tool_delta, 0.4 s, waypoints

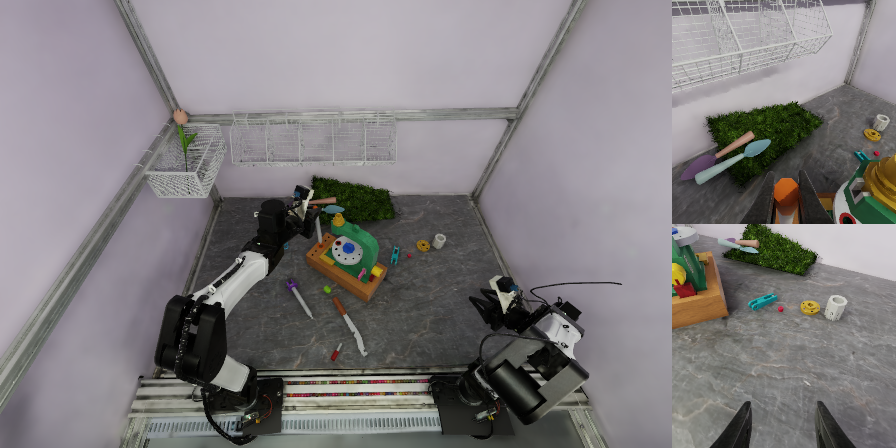R 415 758 341, -47 42 78, 86 0 52, 42. L -64 621 558, 57 24 79, 81 1 -59, 14. Camera 888, 0 78 63, 100 0 0

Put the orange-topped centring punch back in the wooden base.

R500500501501501499501 L495499503500499499495
